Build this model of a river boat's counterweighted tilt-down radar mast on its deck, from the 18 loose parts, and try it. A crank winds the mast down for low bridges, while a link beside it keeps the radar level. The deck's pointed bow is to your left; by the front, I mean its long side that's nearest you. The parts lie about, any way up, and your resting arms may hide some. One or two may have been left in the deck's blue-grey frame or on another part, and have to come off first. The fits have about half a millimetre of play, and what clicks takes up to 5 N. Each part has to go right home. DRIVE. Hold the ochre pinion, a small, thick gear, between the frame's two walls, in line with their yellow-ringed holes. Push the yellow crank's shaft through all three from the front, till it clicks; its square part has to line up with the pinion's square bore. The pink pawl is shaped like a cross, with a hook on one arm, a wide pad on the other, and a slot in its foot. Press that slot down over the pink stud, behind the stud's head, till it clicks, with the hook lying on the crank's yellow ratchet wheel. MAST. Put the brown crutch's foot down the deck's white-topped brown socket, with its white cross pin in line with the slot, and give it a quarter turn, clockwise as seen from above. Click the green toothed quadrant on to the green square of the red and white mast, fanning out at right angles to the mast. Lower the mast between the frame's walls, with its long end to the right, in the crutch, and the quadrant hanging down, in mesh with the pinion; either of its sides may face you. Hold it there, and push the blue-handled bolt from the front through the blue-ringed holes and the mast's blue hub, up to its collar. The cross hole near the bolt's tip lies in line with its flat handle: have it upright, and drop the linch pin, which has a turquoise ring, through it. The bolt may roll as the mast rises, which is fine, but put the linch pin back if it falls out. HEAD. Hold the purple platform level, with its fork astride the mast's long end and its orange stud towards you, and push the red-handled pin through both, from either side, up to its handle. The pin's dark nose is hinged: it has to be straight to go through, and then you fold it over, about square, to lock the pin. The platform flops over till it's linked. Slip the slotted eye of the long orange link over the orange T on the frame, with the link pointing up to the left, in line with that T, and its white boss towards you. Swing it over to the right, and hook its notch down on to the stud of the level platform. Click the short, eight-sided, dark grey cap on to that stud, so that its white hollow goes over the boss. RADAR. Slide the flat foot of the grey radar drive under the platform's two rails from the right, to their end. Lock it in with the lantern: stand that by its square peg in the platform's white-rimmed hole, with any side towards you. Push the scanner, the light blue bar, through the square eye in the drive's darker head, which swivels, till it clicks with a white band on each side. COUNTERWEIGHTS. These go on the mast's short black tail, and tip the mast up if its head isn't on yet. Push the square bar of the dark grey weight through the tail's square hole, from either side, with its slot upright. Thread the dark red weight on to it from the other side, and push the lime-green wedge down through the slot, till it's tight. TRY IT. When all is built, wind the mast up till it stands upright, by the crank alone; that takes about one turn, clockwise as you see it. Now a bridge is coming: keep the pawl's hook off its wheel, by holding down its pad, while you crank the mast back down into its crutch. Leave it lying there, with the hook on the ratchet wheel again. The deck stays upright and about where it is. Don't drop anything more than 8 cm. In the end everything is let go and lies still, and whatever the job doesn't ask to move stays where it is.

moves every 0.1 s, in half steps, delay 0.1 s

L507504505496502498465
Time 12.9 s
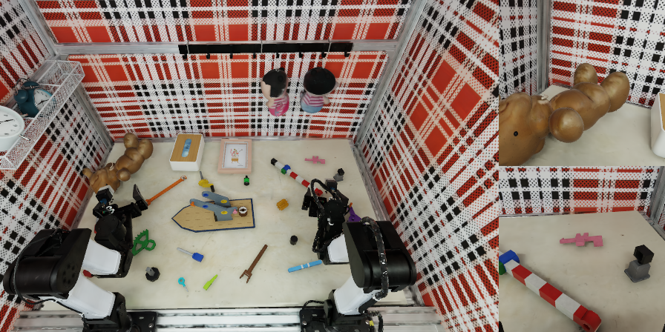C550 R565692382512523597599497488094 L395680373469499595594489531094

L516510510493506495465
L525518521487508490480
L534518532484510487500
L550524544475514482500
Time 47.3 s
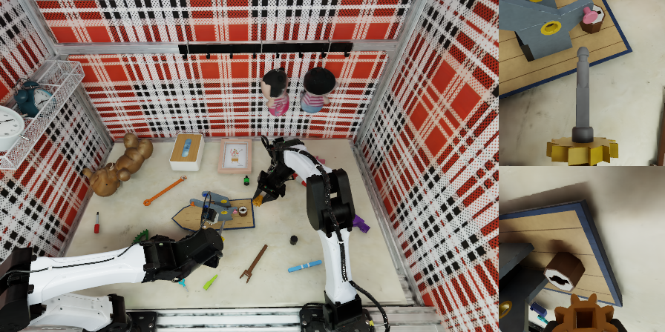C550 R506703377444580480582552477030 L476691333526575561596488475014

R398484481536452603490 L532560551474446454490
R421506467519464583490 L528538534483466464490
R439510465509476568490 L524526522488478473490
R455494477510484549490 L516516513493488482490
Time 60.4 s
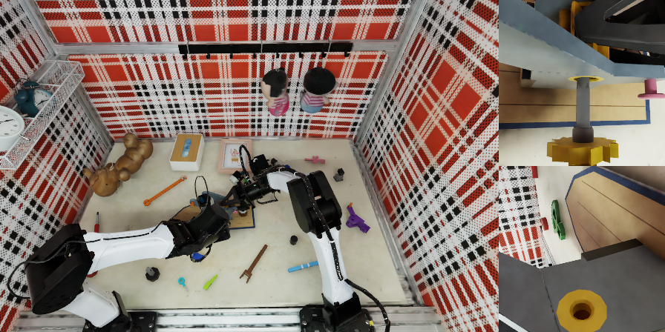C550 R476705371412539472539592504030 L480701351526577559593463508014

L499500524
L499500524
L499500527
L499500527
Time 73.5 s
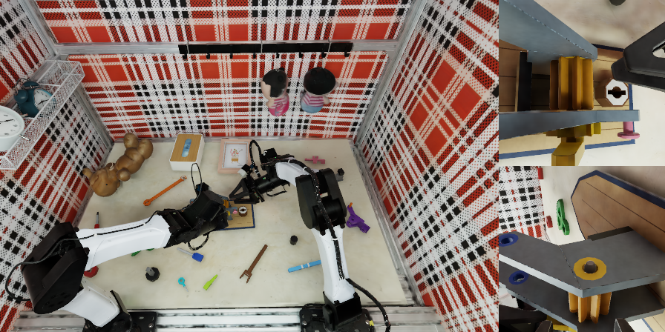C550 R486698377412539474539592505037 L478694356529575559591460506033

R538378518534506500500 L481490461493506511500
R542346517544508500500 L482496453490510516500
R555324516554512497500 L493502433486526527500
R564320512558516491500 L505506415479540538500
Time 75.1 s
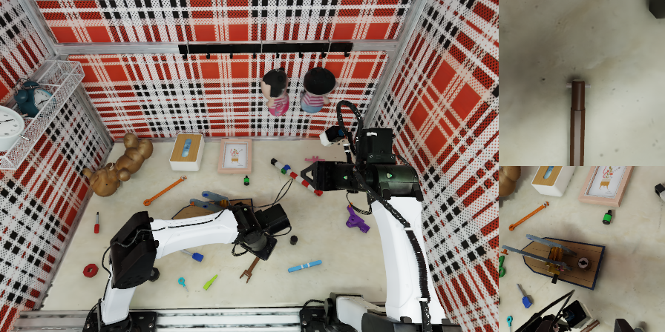C550 R543642353454568557589536530037 L510703332515597520584498445033

R622620443483546439500 L495516491495506509500
R614614447481540443500 L495516491494504508500
R594598453482532450500 L495516491494504508500
R583584459484528456500 L495512494495502507500
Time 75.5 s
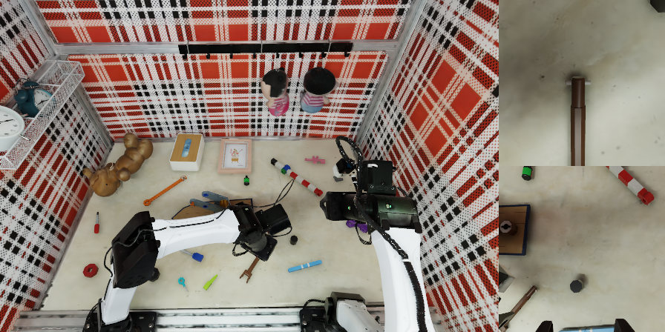C550 R556659345479581554598517512037 L510703331514597518583499444033

R564556473490520466500 L497506497
R552540481494516471500
R538518492501512479500
R527506495504508483500
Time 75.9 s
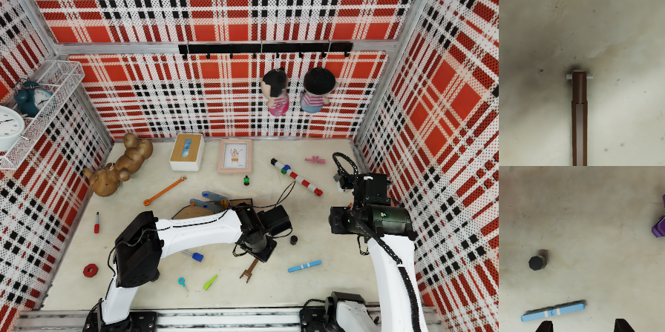C550 R563670339493588547600505504037 L509705331511598516583500443033

R521498501505508488500
R518496500507506489500
R517496502507506489500
R517496502507506489500
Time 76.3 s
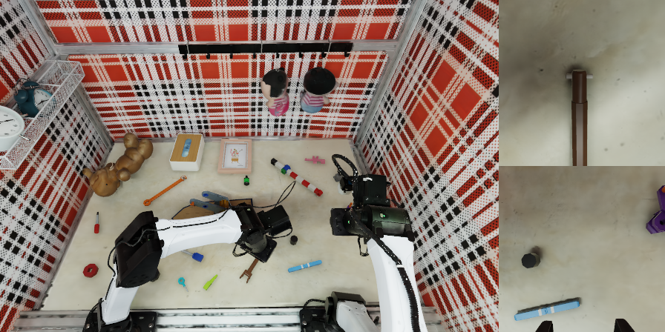C550 R564670339495588546600503504037 L509705331511598516582500443033

R514496501506506492500
R511498504505504496500
R505500503
R501500504
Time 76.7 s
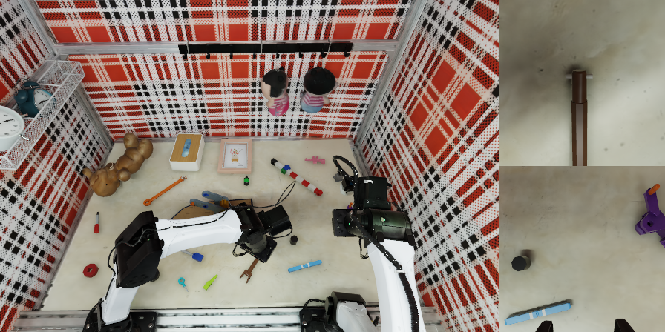C550 R566669339499587549600500502037 L509705331511598516582500443033

hold
hold
hold
hold
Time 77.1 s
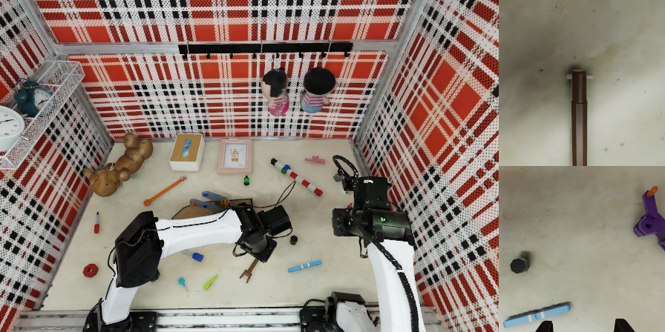C550 R566669339500587549600499502037 L509705331511598516582500443033

L500512503
L499526508
L499550511
L497572513501498502500
L496582511
L497576513
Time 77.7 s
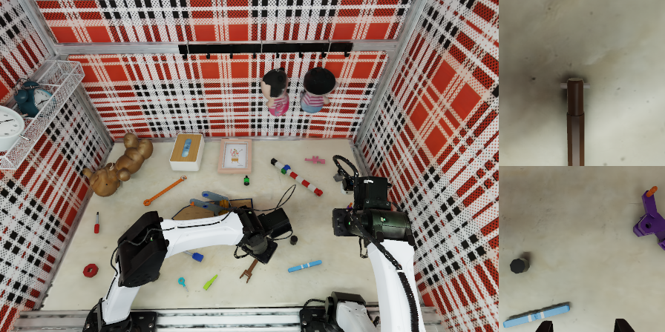C550 R566669339500587549600499502037 L510712331511598516582500443033

L503552516
L500538516
L496524514
L492520512
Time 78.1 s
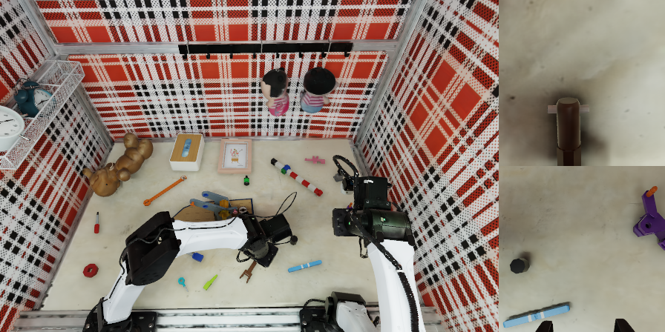C550 R566669339500587549600499502037 L512717332513598517582499443033

L488518510
L486518509
L484516508
L484516508
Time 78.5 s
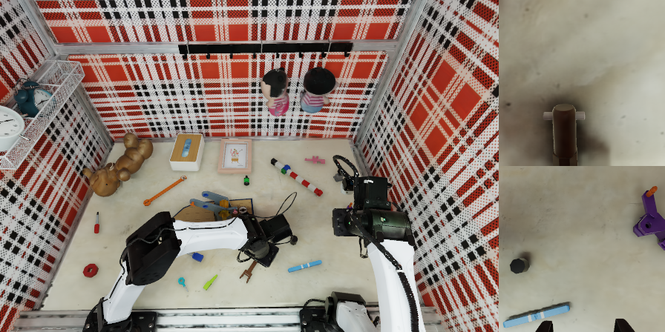C550 R566669339500587549600499502037 L512718332513598517582499443033

L485514507
L489510506
L497504503
hold
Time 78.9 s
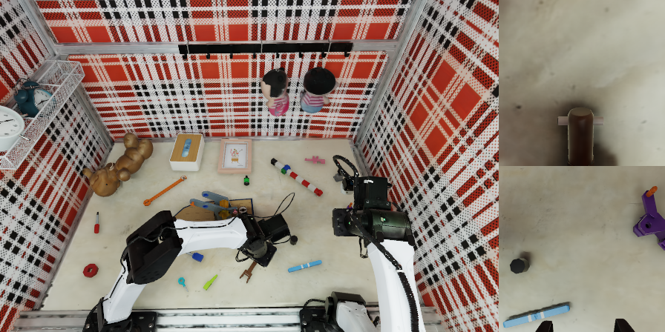C550 R566669339500587549600499502037 L510719333511598517583500444033

hold
L500500500500500500467
L500500500500500500467
L500500500500500500486
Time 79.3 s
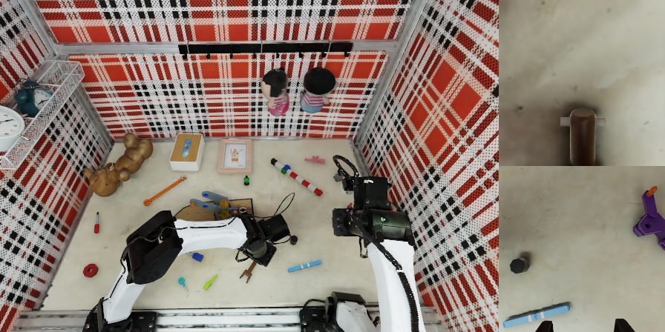C550 R566669339500587549600499502037 L510719333511598517583500444013

L500500500500500500489
L500500500500500500489
L500500500500500500489
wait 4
R506496511495494494494 L502490499
R515492521488488486494 L502480499
R510478549483462473500 L494458499
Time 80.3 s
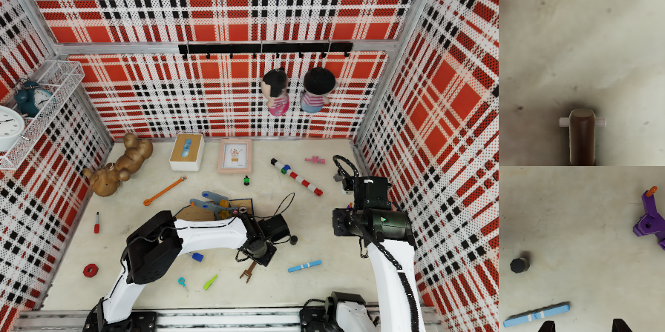C550 R566668340500588548600498503032 L510719333511598517583500444012

R502474571477438462500 L490434500497498497490
R484436562486424452500 L456410497492490494490
R468404542499418449500 L424386496488482489490
R456366495517426452500 L388378487480470485490
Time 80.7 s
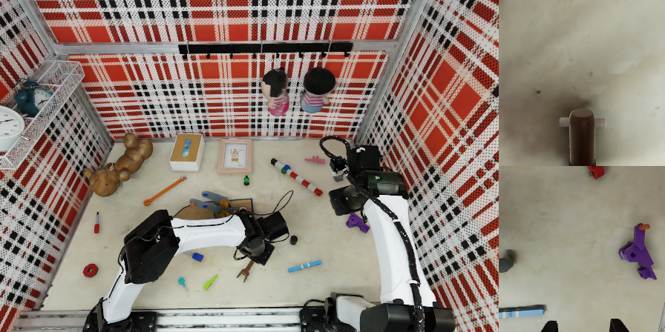C550 R565660353503591541592482534032 L505713333510598515584500446012

R455352462527436457500 L366388476472462485490
R449366436529436463500 L363414458466456484490
R442374421532434466500 L366434442460452484490
R420404431530418464500 L376444426454446479490
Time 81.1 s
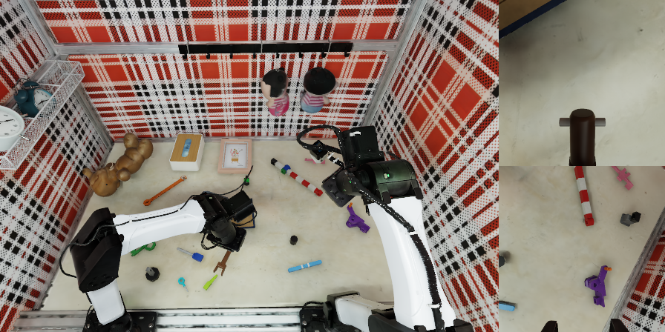C550 R554635348500580560570458557032 L482699332514599507593489466012

R398430449525406461500 L384444420450438474490
R377480480515398456500 L404444419442426468490
R361508501511396454500 L421442417435416463490
R348540514509398454500 L459438435427408456490
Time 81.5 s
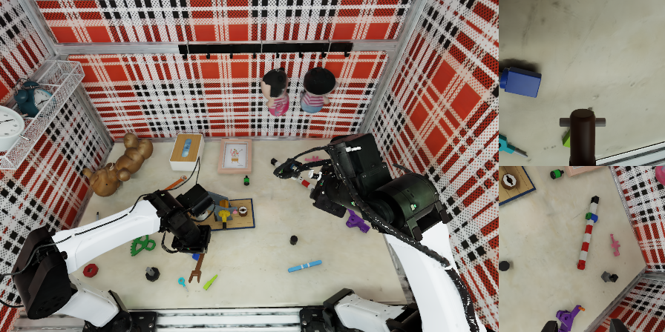C550 R537625340481573565532442575032 L465693325525597494597475499012

R336552519508398457500 L489432455422404453490
R341560509509404464500 L527424495418408451490
R347564500509408470500 L551418527415410451490
R364560486509418477500 L564420549425428456490
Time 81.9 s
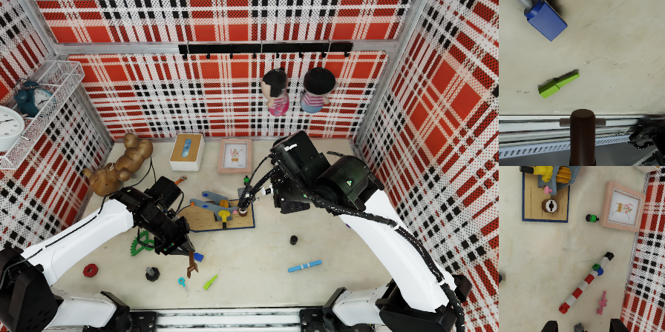C550 R510636342469581550473442577032 L461685325552583481574467559012

R375558481507426481500 L567424559438442460490
R389560475507434484500 L554438543456462469490
R399560472506438485500 L541450528470474476490
R415554472504448489500 L527460511480484483490
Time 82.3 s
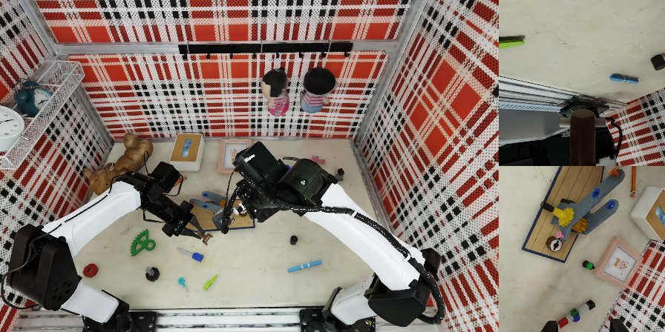C550 R495644340463583541446445564032 L467680334566572478555474580012

R429546474502454490500 L520464502486490486490
R443538475502464493500 L514468498490494488490
R451536476501468494500 L512470498494496489490
R458536475499472496500 L510472497494498489490
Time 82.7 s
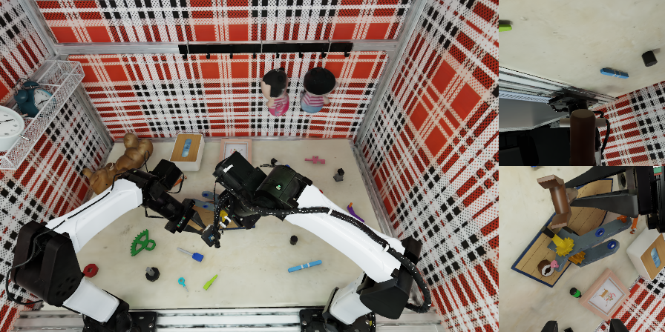C550 R485650336459585534431447549032 L469679335569569477550477583012

R462536477499474496500 L510472497494498489490
R465534477498476494500 L507476496495498491490
R467534476498478494500 L505486493496498495490
R467534476498478494500 L502492493
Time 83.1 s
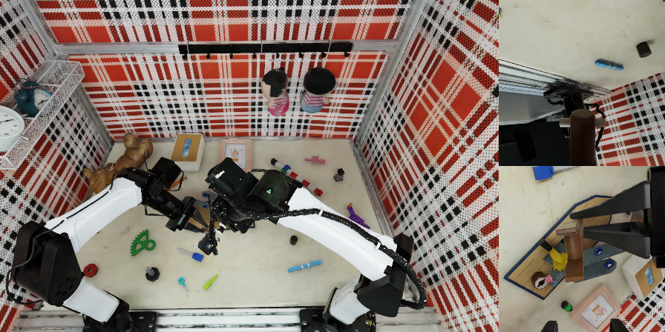C550 R481653334458585531426448542032 L470676335572566477549476584012

R468532474499478496500 L501496494
R471534475499480496500 L499496496
R474534475496480495500 L499498496
R476530478496484495500
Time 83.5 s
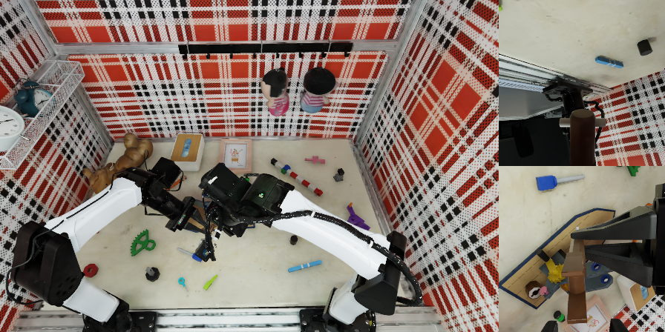C550 R478655332457586528422449537032 L470676335572565476548478585012

R479528481496486495500
R483524483497488497500
R487520485497490497500
R491520486497492497500
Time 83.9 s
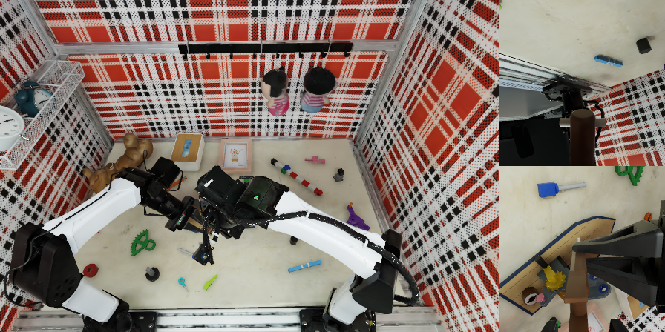C550 R476657331457586527421449534032 L470675335572565477548477585012

R491520486496492498500
R491520486496492498500
R493518488496494498500
R494514489497494497500
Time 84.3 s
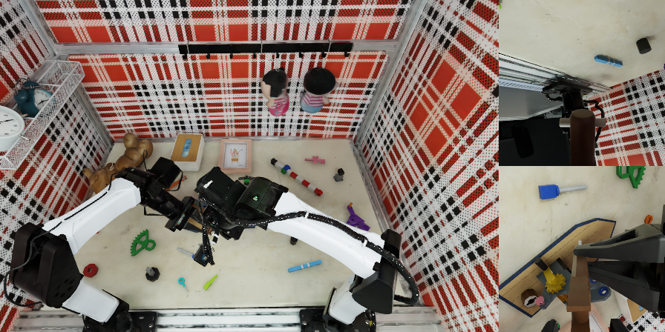C550 R476658330457586525420450533032 L470675335572565477548477585012

R495508494
R497506497
R499504498
hold
